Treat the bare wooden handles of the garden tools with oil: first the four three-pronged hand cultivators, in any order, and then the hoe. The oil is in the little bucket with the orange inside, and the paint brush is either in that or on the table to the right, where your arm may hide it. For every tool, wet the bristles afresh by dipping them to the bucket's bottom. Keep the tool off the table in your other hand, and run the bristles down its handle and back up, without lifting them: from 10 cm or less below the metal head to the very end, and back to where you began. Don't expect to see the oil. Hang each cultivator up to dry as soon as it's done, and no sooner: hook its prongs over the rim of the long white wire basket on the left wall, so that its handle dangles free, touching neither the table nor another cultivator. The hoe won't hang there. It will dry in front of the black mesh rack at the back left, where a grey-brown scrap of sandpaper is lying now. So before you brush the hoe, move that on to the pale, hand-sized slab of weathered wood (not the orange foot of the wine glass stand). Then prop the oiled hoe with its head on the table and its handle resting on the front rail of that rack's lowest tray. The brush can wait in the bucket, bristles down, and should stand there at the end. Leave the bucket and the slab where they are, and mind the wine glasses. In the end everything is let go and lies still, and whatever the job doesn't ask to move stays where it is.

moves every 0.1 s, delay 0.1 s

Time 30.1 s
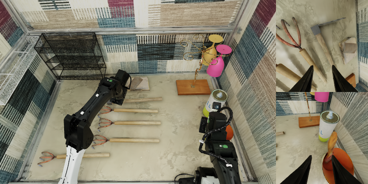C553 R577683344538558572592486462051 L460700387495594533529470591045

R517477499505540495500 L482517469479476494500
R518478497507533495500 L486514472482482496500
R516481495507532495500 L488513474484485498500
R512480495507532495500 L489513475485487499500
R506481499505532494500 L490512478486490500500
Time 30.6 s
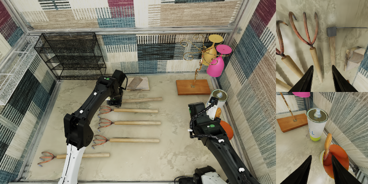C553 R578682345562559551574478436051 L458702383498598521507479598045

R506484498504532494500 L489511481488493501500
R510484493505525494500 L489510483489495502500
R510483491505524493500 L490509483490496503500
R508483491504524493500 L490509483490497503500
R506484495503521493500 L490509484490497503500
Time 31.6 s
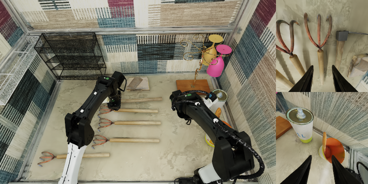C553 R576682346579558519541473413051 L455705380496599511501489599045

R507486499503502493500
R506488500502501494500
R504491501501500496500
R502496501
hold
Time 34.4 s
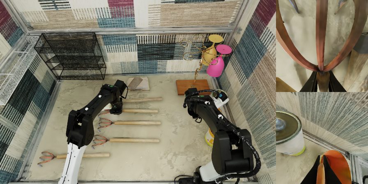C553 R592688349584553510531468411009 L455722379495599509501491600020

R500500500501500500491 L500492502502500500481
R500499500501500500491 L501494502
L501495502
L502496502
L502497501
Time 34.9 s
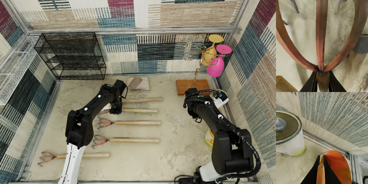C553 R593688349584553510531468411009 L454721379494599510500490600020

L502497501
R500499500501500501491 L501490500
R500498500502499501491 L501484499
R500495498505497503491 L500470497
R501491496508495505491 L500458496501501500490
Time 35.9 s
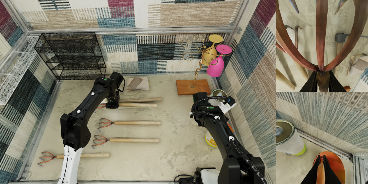C553 R595683343581554524538484409009 L453701378494599515503485599020

R500485491506490507491 L499481480504518512490
R500478490504488506491 L498480478505522515490
R498468494503487505491 L499474481507524516490
R494463503501485504491 L499470486510525515490
R492459507499484504491 L498470488510525516490
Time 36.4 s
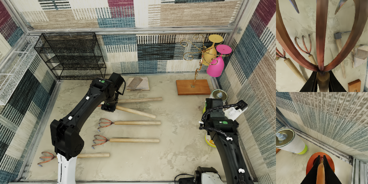C553 R597673337575555536547494412009 L451687368485596525529480594020

R492456507500484504492 L497473488510525517490
R491456506500484504491 L497473489510524517490
R492456503500485503491 L497474489510524518490
R492456502500486503491 L497474490510524518490
R487457507501488505491 L497477491511524519490
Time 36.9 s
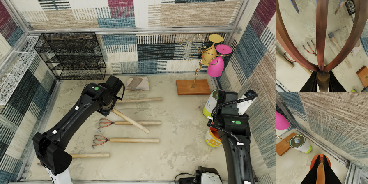C553 R597655337569556546557497418009 L449673359481589541557476578020

R481458514502489507491 L496481492511523519490
R482474515501491507491 L498490499508517515490
R473487519501490510491 L499493503508515514490
R464494522501489513491 L500495505508514514490
R457491529502488516491 L500497501508514515490
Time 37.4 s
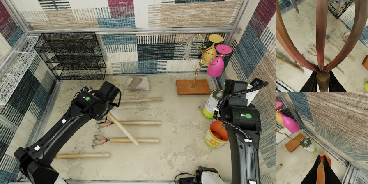C553 R592644342561560552565500424009 L447667353479582553576479562020

R454491530503489518491 L500494500509515515490
R454493529503490519491 L499491501510515514490
R452496527502490520491 L499490502510514514490
R463496520502493516491 L501493506509511512490
R462496520501493516491 L502494506509511512490
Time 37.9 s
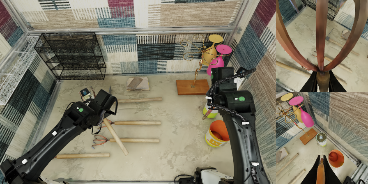C553 R577642353544568559572512432009 L444663347480575563587485546020

R459495522501492517491 L502495504509511513490
R452493527502490519491 L501493502509513514490
R461496521502491516491 L502492505509510511490
R460496520501491517492 L502491505509510511490
R457494521501490518491 L502491505510511512490
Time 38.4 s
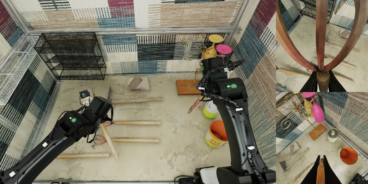C553 R567642360530574561574522436009 L442660344483569570594490533020

R449491527502489519491 L502492502510512514490
R457494522501490516492 L503493505509509511490
R457495520500490517491 L503490506509509511490
R455494521500490518491 L503490506510510512490
R448491524501488520491 L503491502510512514490
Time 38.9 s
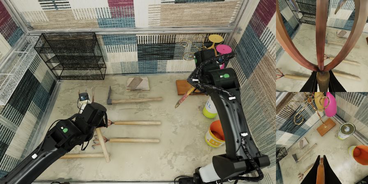C553 R555641369513577563575534443009 L441658340487563576598498519020

R456494519501490516491 L504491504509510511490
R454497515499490517491 L504488505509510511490
R450497513499490518491 L504488505510510512490
R443495515499488520492 L503489503510512513490
R439500511497488521491 L503489501511512514490
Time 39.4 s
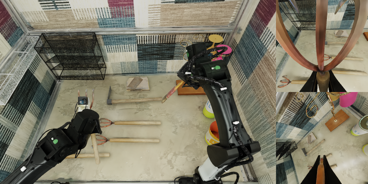C553 R541641376495579562574544449009 L439655336492557582600508504020

R438502508497488521492 L503487502511513513490
R437502506496489521491 L505487502511513513490
R449497506499491518492 L507489506509510511490
R449497507499491518492 L509492506510510510490
R447497506499491519491 L511495506510510511490
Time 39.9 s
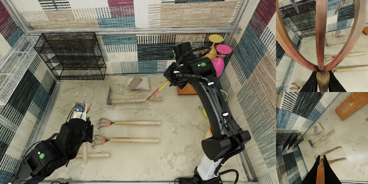C553 R525646377478580555570553452009 L435652331498549587598520491020

R440499506497489521492 L511496503511512511490
R448499505498490518492 L511493506510509509490
R448501506497490518492 L511491506511509508490
R445500504497490519491 L512493505511510509490
R439502504496489520492 L511496503512512511490
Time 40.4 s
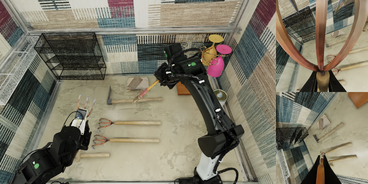C553 R512647379464578551565560454009 L435653328503543590594530482020

R448502503497490517492 L511494504510509508490
R447502503496490518492 L512491505511510508490
R445501503496489519492 L512490504512510508490
R439500503496488521492 L512494502512512510490
R447499501497489518491 L512494504510509508490
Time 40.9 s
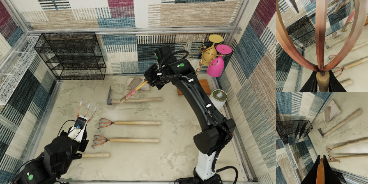C553 R495651381447573543558568455009 L433655324511535593587542474020

R447500499496489518491 L513490504511510508490
R445498497496488519491 L513489504512511509490
R439499496495487520491 L511491501513512510490
R449499496496488517491 L511490503511510507490
R450500491495487517492 L511489503512510507490
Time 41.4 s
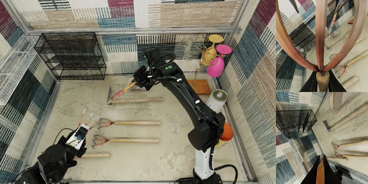C553 R480656381434567534551573455009 L433656320520530593577554466020

R450498486494486517492 L510488503512510508490
R444498482494484518492 L508488500514511509490
R452498484495486515492 L509486503512509507490
R452500481494485515491 L509486502512509507490
R453500479493485515491 L510487502513511508490
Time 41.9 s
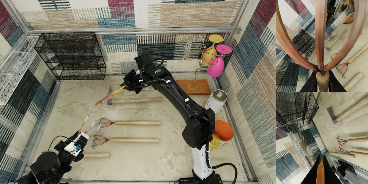C553 R468658378425561524547576455009 L432657317527525593569562463020

R447501476493483516492 L508488499514512509490
R455500478494485514492 L509486501513510507490
R455501476493484514492 L511485501512511507490
R455499476493484515492 L512486501512511507490
R450500474492482516492 L509488500512511508490
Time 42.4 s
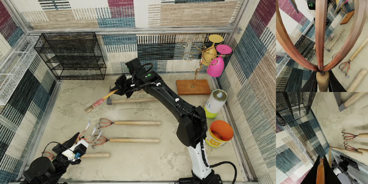C553 R454663373416554510544577453009 L431658314534520592558572462020

R457498476494484514492 L510487501511510507490
R456495475494484515491 L511487503509508505490
R455489474494483516492 L512488505508507504490
R451487472494482518492 L510488505508506503490
R460487475496484516492 L508488506508505502490
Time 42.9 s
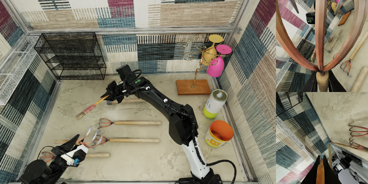C553 R439669368411546495542576451009 L432659312540519590552576461020

R460490473495483516492 L506487507508503502490
R461488473494483516491 L507486508507503501490
R460488474495483517492 L507486508507502501490
R464489473495483515492 L507486508507502500490
R471489472496483514491 L506486509507501500490
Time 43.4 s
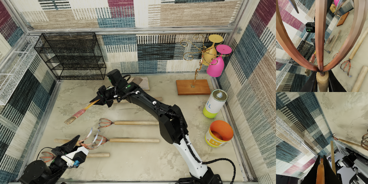C553 R426673362408536481540577450009 L432659312541519589549578461020

R478487474497482513492 L504485508507501499490
R484487475498483512492 L503482506507500498490
R487487476498484511492 L502481503507500497490
R489490476498485510492 L501484502506500497490
R490489478499486509492 L499488501504499498490
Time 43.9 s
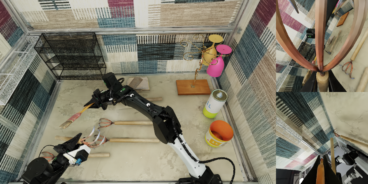C553 R421673358409529471540577451009 L433657313543516589548579463020

R494490479500486509492 L498492501503499498490
R498490479501485508492 L499496500
R501492479501485508492 L499498500
R501493480501486507492
R501495482500488506491
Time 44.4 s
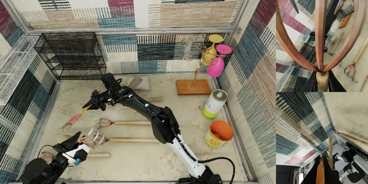C553 R420673356410526465540579454009 L433656314543513589550579465020

R500496484500489505492
R500496486500490505492
R499496486500491505492
R499495487500491505492
R499495489500492505492
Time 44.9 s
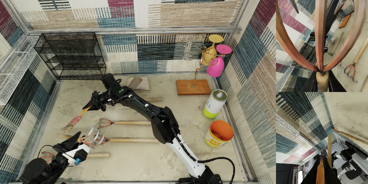C553 R421673354411524462541579455009 L433655314543513589550579465020

R499495490500494504492
R500496492500496502492
R499497495
R500498498
hold
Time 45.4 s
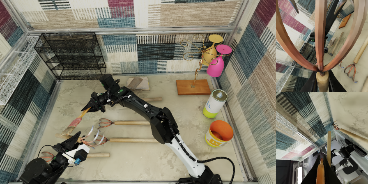C553 R420672351413522456541581457009 L433656314543513589550579465020

R500499502
R500499502
R500499502
R500499502
R500499502
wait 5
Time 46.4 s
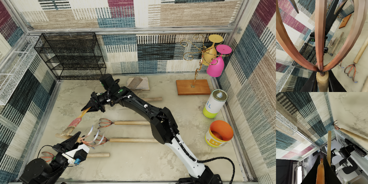C553 R420671351413521456541581458009 L433655314543513590550579465020

hold
R501502500500499500491
R502504498500498499492
R504509494501495498492
R507516489501493497492
R508521487500492496492
R509522486498491496492
R507517488498493497492
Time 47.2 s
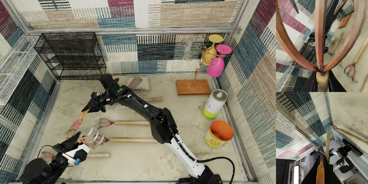C553 R421673350415524454543582463009 L433656313543513589550579464020

R506513489498494498492
R502513494500498497492 L499496500
R498515500502501497492 L498495501
R492519506506507495492 L498495501
R486523513510512492492 L498494501
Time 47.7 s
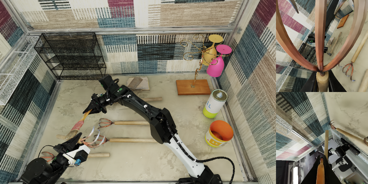C553 R422675350415526454545581463009 L434657313544515589549579462020

R481526517513517490491 L499494501
R479527518515519490491 L500494500
R478528518515520489491 L501495500
R479527519516521489491 L502496499
R480526519516522489491 L502497499
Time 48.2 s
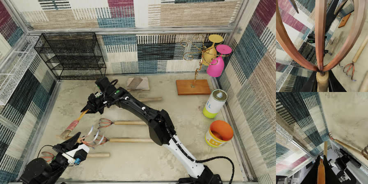C553 R416680355412540475547582466009 L433656314542514589550578464020

R481524519517523490491 L502497499
R484524515514522489491 L501498500
R487525510510522488491
R494527503501520488491
R498528498495519487491
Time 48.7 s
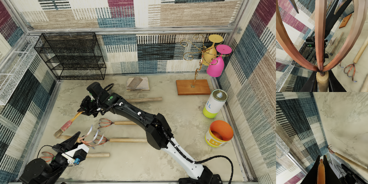C553 R409685359415553505549581468009 L433656314542513590551579465020

R503528496490515489491
R506526495487513489491
R507522493488506492491
R506517490489500495491 L501502500
R507512487490492499491 L501502500
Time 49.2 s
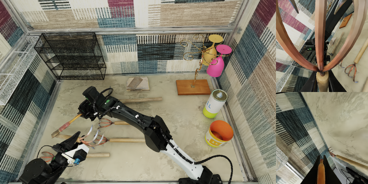C553 R409688357419559509549574455009 L433655314542512590550579466020

R510508486489486501491 L500502500
R514505484487480504491 L500502500
R518501483486477506491 L500502500
R521498481485476507491 L500502500
R522497478484475507491 L500502500
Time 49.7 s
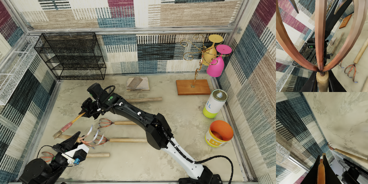C553 R412686356415552489551574455009 L433655314543512590550579465020

R523495473484475507491 L500502500
R524493470483474508491 L499502500
R525490468483474509491 L498502501
R527488467482474509491 L498502501
R522487471486476511491 L498501501
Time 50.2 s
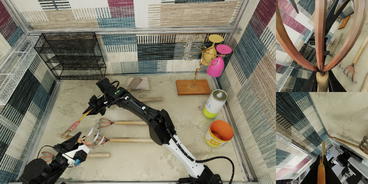C553 R420681352415538464552574456010 L434655313545513589550579464020

R518485474491478513491 L498500501
R511488481496482514491 L498500501
R505490486500486514491 L498500501
R503495489501489511491 L498499501
R502498490501491509491 L498499501
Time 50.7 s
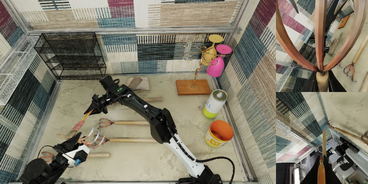C553 R423675349416527452547580462009 L434656313544513589549579464020

R503501490499492506491 L499499501
R503503490499492505491 L499499501
R504504490498493504491 L499498501
R504504490498493503491 L499499501
R504504490498493503491 L499498501
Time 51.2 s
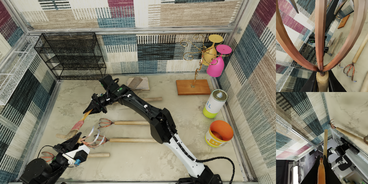C553 R423675349416525451546581463009 L434657313544515588548579463020

R504502491498494503491 L498496500
R503502491498494502491 L498496501
R502502492499495502491 L497496501
R501500494500496502491 L497495501502498499490
R500498495501497502491 L496495501502498500490
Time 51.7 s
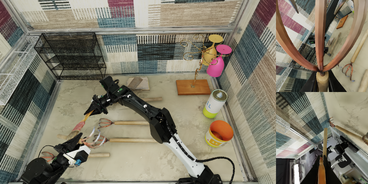C553 R423675348418523448546581463010 L434657313545515588548579461020

R500497495501498502491 L496495501502497500490
R500497496501498502491 L497495501502498500490
R500497496501498502491 L496495501502498500490
R499497496502498502491 L496495502502497500490
R499497496502498502491 L497495501502498500490
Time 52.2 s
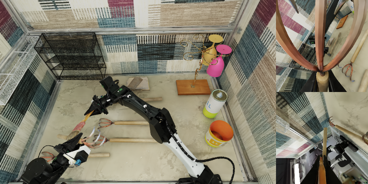C553 R424676348418523447546580463010 L434657313545515588548579461020

R499496496502498502491 L497495501
R499497496502499502491 L498495501
R499497496 L499495500
R499498496 L499495500
R499495497502499502491 L499495500
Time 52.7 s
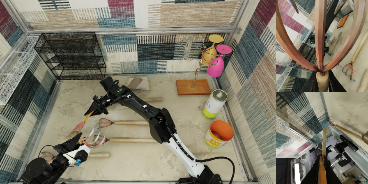C553 R424676347419522446547580462010 L434657313544516588549579462020

R499494497503499503491 L499495500
R499494497503499503491 L499495500
R496491499502500503491 L499494500
R494487500501501503491 L499495500
R486481506498506503491 L499495500
R479476511496510503491 L500495500
R483475520498517500491 L502498498
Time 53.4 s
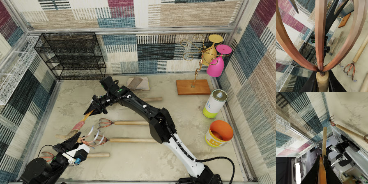C553 R422675348418519446545580460010 L432656314540513591550580466020

R489470529501524498491 L506501496499504500490
R504469537505527496491 L510504496498507499490
R516463545510530496491 L510504496498507499490
R524458549512531496491 L510504497498506499490
R531458554513531496491 L506506503499504498490
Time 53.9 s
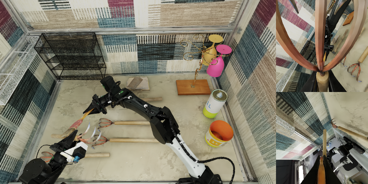C553 R424673352413523457543579455009 L430653315536509593553580472020

R534460555513531496491 L501509509498501498490
R536462552513530495491 L498516514497499497490
R527467540509525496491 L505523512494503498490
R529467538509525496491 L506530518493503497490
R532468539508525495491 L503535525492501496490
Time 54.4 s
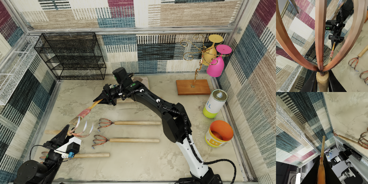C553 R435668363407529476537583459009 L425646318526497596558580487020

R538467543509527494491 L498536531492498495490
R533466540508525496491 L503534525492501495490
R535465540508526496491 L502530524494501494490
R537466540509526496491 L498526525496499493490
R542466542509528495491 L493527530497495492490
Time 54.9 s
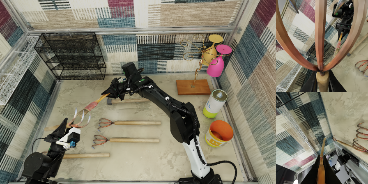C553 R446664372407535493535585461009 L420647328514491599564577498020

R536467538508525496491 L497529525494498493490
R539466538508526496491 L496529525495497492490
R541466537509526496491 L492525525497496492490
R547465538510528495491 L489526530498494491490
R540466533508525496491 L495530524496497493490
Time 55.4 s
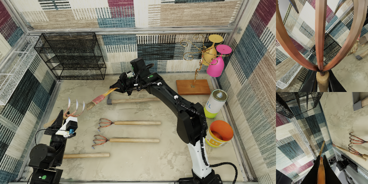C553 R457661380409540509535587464009 L413646338498485599569571512020

R544466526509524494491 L495529523497497492490
R548468519509523492491 L492527524498496492490
R554469515509523490491 L489523528500494491490
R560467513510523489491 L487523530500493491490
R563468510510523487491 L487522530500493491490
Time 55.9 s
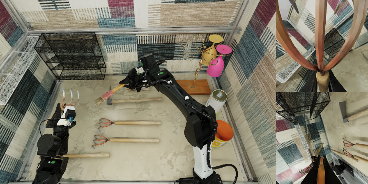C553 R471656382414547522539587469009 L407650349482482597572565525020

R563473506510522486491 L487515528502493491490
R550478506507520489491 L492505519503496493490
R551481505507520488491 L493503520504496493490
R554482505507520487491 L491507523503496492490
R562481504508521485491 L488513530501494492490
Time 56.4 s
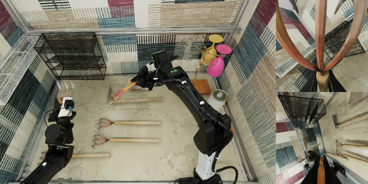C553 R484651380422554531548584474009 L400649357467477591571557540020

R554480505507520488491 L493518525498497493490
R555479503508520488491 L493518524498497493490
R556480502508520487491 L492517526499496493490
R563481501509521485491 L489518532499495493490
R555481503508520488491 L494522528496498494490
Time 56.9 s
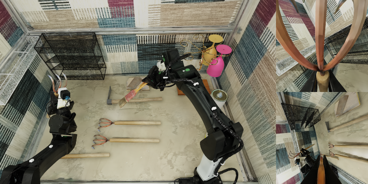C553 R500648377433563540559577478009 L393647367449472581568545558020

R556481501509520488491 L493523527496498494490
R557482500509520487491 L492522529497497494490
R564482499509521485491 L489522535497495493490
R555482501508520488491 L494526531494498495490
R556481499509520487491 L494526530494498495490
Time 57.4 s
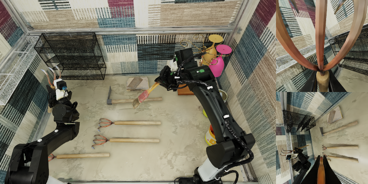C553 R514645374444567549568571480009 L386646375435471570562534571020

R558481498509520486491 L492525532495497495490
R565479496510521485491 L489525539495495494490
R557480498509520488491 L493528534492498495490
R557479496510520487491 L493529534492498495490
R558480495510520486491 L491528535492498495490
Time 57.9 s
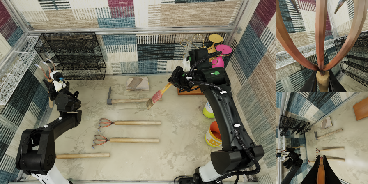C553 R527643371455570555575563482009 L381644382424470558554523581020

R565480494511521485491 L488528542492496494490
R556482495509520488491 L493531538489499496490
R556485491509519487491 L493533539488499496490
R557487487509518485491 L491533541487498496490
R563489484509519483491 L488532547488496495490
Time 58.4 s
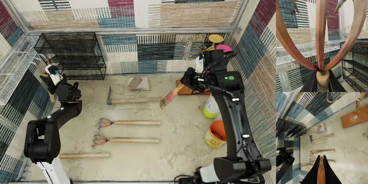C553 R542640368468570563583553484009 L374642390414473542542508590020

R553486487508518486491 L492534542485499497490
R551487485508517486491 L493535540484500497490
R553491482508516485491 L492535541484500496490
R560495477507517482491 L490531546486498496490
R550491481507516485491 L493532542484501498490
